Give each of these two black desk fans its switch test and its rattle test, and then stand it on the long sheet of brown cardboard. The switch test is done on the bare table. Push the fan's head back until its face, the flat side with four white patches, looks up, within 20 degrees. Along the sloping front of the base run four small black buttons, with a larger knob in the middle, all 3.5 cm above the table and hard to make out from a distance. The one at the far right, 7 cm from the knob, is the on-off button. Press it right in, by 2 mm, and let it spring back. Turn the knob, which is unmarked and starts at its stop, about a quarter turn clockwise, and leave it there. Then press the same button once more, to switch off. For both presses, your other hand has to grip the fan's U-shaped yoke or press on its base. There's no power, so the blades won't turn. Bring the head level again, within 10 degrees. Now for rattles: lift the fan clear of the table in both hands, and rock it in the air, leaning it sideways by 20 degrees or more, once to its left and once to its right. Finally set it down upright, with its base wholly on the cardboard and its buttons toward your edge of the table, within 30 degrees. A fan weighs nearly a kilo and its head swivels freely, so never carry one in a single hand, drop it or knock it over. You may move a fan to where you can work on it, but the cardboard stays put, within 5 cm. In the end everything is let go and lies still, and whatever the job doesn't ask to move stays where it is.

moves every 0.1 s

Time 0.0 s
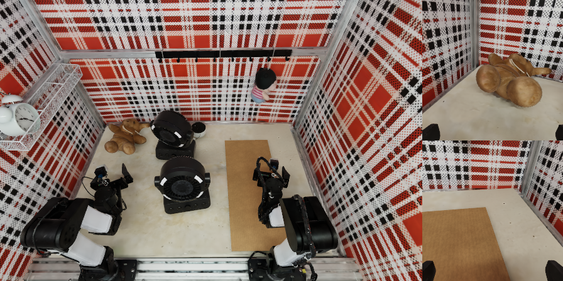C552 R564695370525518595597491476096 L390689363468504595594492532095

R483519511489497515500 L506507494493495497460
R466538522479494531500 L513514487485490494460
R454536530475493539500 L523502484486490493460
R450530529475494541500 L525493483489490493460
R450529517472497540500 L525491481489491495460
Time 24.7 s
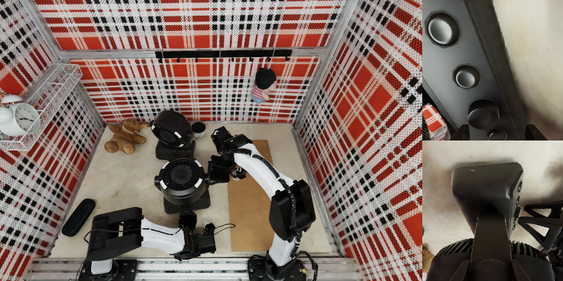C552 R495686347455589496508500400035 L471716327484546587476584451045

L533487495504496486500
L540488501504494484500
L542491507504494483461
R500502499 L542493510504494483461
L535495514504495485481
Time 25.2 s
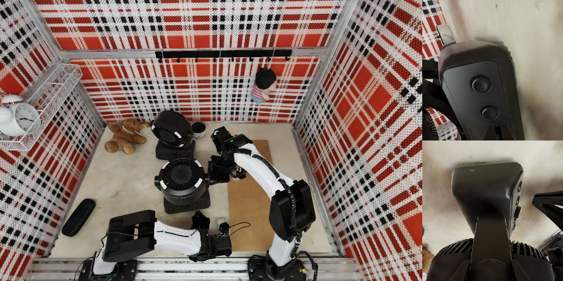C552 R495686347455589496508500400035 L485715327486547587488587452003

L531497517504496486500
R501502500 L518497517504496489500
L509497518503496491500
R501502500 L506495516503497492500
L507493513503498492500
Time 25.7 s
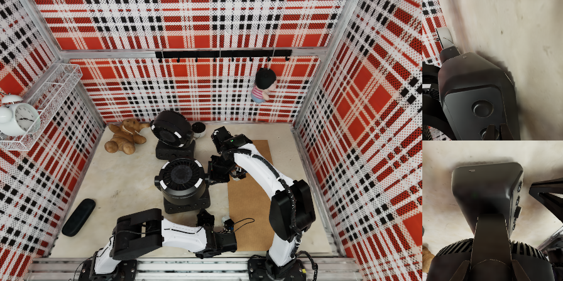C552 R495686347455589496508500400035 L488717329486547587491587452003

L508493510503498492500
L507493508503498493500
L506493508503498493500
L506493508503498493500
L506493508503498493500
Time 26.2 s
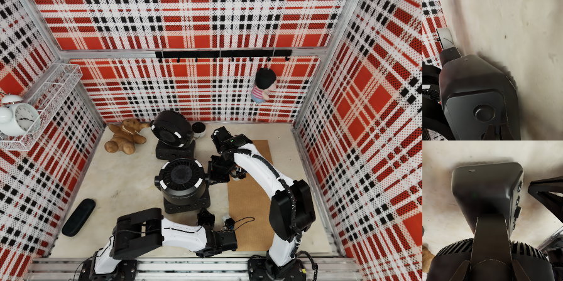C552 R495686347455589496508500400035 L489716330486547587494588452003

L505493506503499495500
L504493504503500496500
L503494502502500498500
L502494501
L500495501
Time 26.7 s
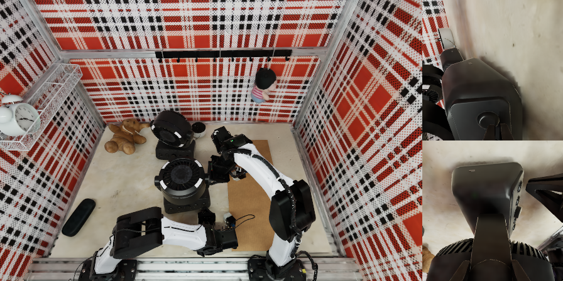C552 R495686347455589496508500400035 L490716331488546588498588453003

L500495501
R500502500 L500496501
L500496500
L500497500
L500497500
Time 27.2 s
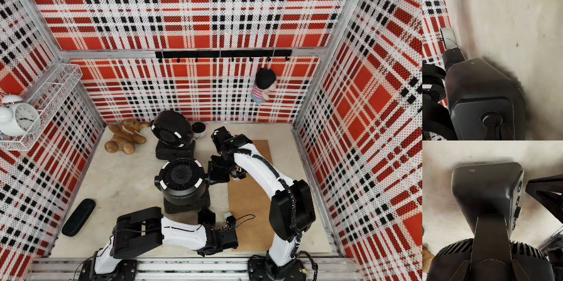C552 R495686347455589496508500400035 L490716332487545588497589454003

L500498500
hold
hold
hold
hold
hold
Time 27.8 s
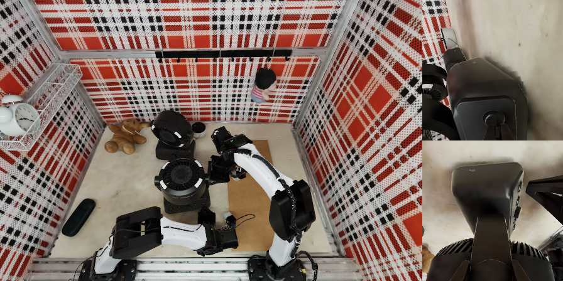C552 R495686347455589496508500400035 L490715332487545588498589454003

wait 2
L499500503500499501500
R501502500 L499500505500498502500
L499500505
R500502499 L498502503
L496506500
R501502500 L497506499
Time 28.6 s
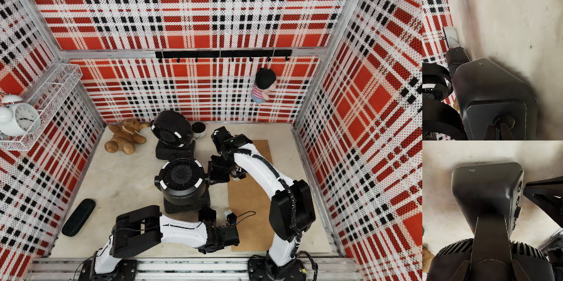C552 R495686347455589496508500400035 L491713333486545588498589454003

L497506499
L498506499
L498506499
L498506500
L499506499
L499506499
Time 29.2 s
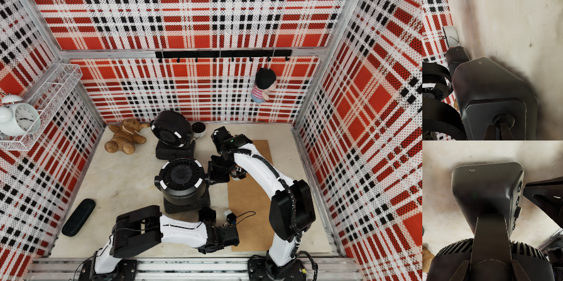C552 R495686347455589496508500400035 L490714333486545588498589454003

L499505499
R500502499 L499503500
hold
L501502502
L501502504500501499500
L500503506
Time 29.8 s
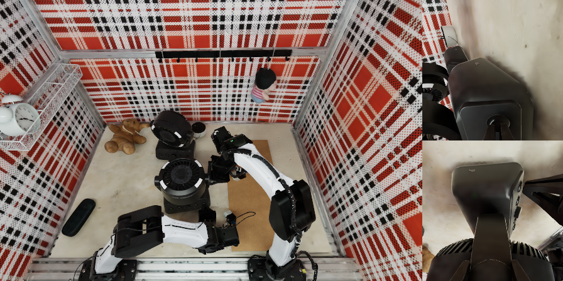C552 R495686347455589496508500400035 L490715333486545588498589454003

R501502500 L498504508500500500500
R501502500 L496504506
L497502504
L497502503
L497502503
L497503503
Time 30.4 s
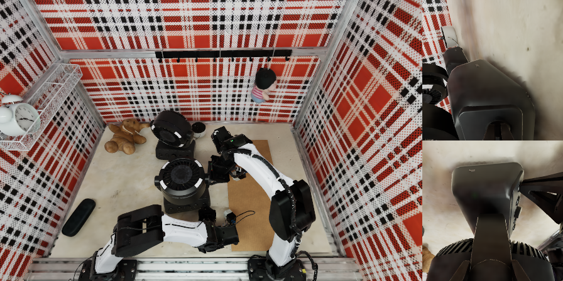C552 R495686347455589496508500400035 L490715334486545588498589455003

L497502503
L497502503
L498502502
L498502502
L498502502
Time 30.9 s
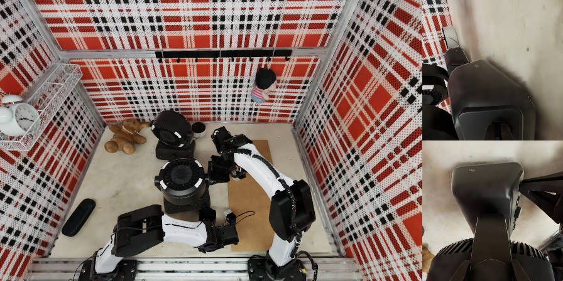C552 R495686347455589496508500400035 L490715334486544589497589455003

L494498491498498502500
L491494480497497504500
L495483471496499503500
R500502499 L503473465495501500500
L506477470495502499500
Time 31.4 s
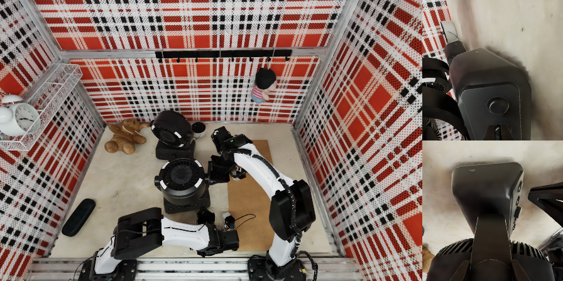C552 R495686347455589497508500400035 L489713329483545588494588453003

R501502499 L506466474495503495500
L504456477494503493500
L504454479494503492500
R501502499 L503450479493503491500
R501502499 L502451478492505492500
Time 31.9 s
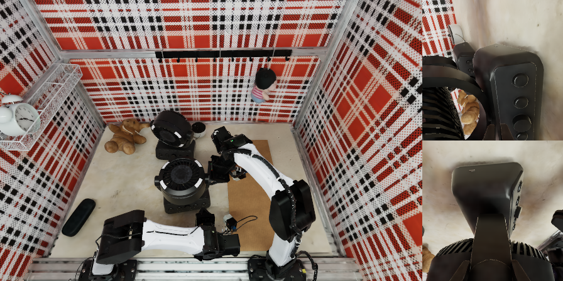C552 R495686347455589497508500400035 L489700324488550586497586450003

L500456480492504493500
R500502499 L498453481492505493500
L497452482492506494500
L496457483492507495500
L494453485492507494500
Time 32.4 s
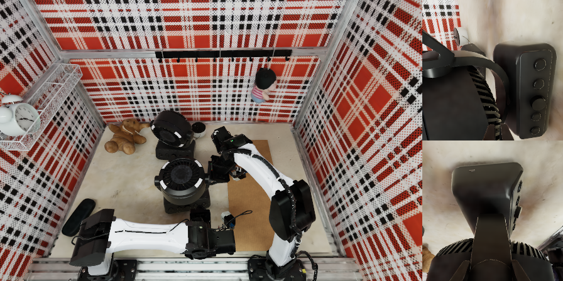C552 R495686347455589497508500400035 L487685321495556583502583444003

L492452488491508493500
L492457489492507494500
L490456494492507493500
L487456499491506493500
L486462502492505494500
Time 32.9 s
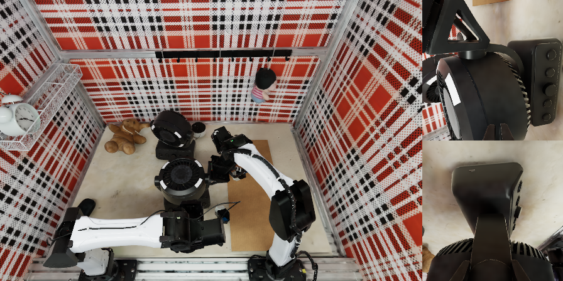C552 R495686347455589497508500400035 L483671321503562579505579438003

L484461507493503492500
L483464510493503491500
L485469510494503491500
R501502500 L487472511495503490500
L493477510497503490500
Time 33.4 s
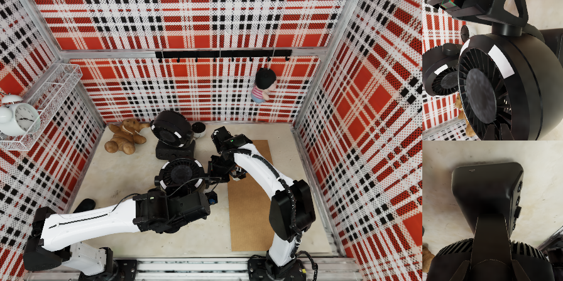C552 R495686347455589497508500400035 L474661328506565576511575435003

L497481510498503490500
R501502499499500500519 L499489508498503492500
R500502499499500500519 L500495504498503494500
R501502499499500500517 L500499501498503495500
R499496501 L501499499498503495500
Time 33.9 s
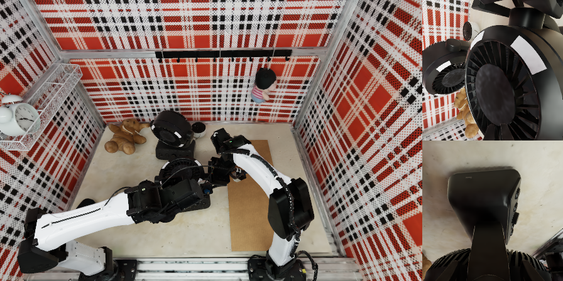C552 R496689346457590494509498400052 L471661334506566575514574434003

R498492501 L501498499498503495500
R498491501 L500496499499502495500
R498492501 L500496499499502495500
R499492502 L501496498499502495500
R499492502 L502494497499502494500
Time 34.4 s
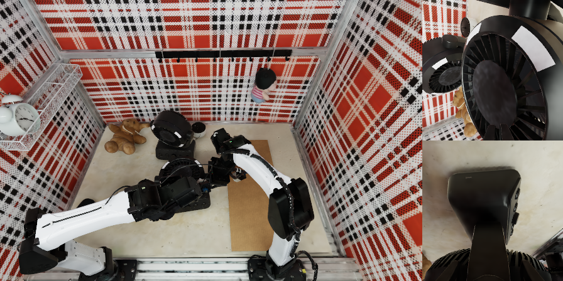C552 R496689346457590495509498400052 L469663335504567574514573434003

R499492502 L504493495499503494500
R499493501 L505492494499503494500
R499495500 L505492494499503494500
R499496500 L505492494499503494500
R499498500 L505492494499503494500
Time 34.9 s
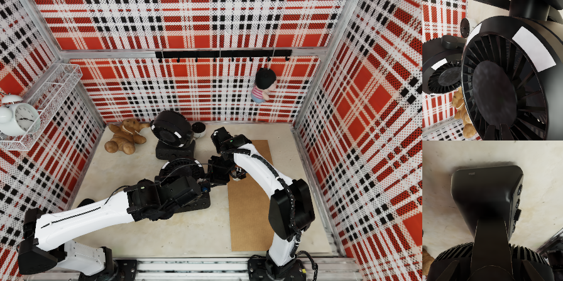C552 R495687347456590496508500400052 L470663336505567574515573433003

L504492495499502495500
L503495496500502497500
L503498497
L503499498
hold
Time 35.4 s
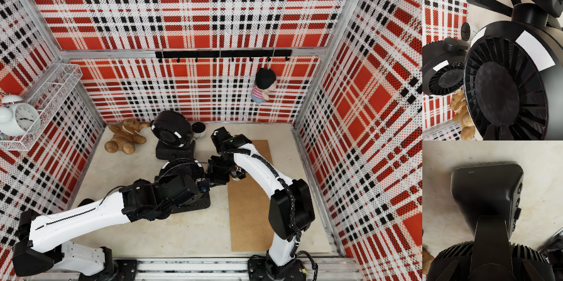C552 R495687347455589496508500400052 L470661335509567574517572433003

hold
hold
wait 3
L501506501502499499500
L503512502503499497500
L502517500504498497500
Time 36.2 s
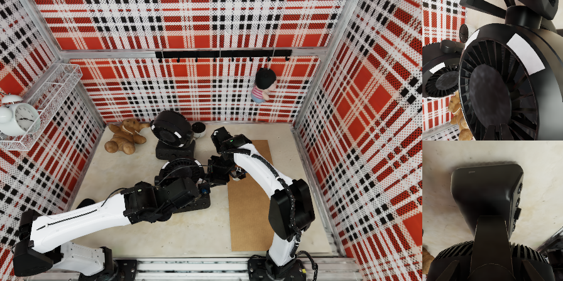C552 R495687347455589496508500400052 L471664334510567574516572433003

L501515500505497497500
L502509498507497496500
L503506497509496494500
L505515493509497494500
L506523490509498495500
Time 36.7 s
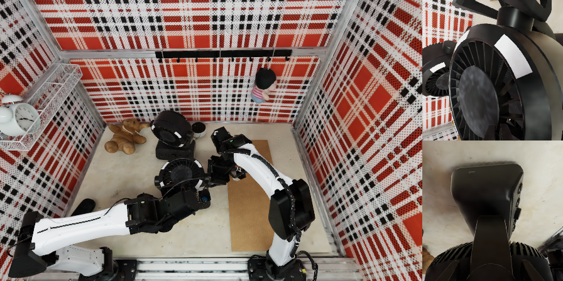C552 R495687347455589496508500400052 L471669332512559580519578440003

L505531491509499496500
L505535494509499497500
L503532501508499497500
L503527505508498497500
L502522510509498497500
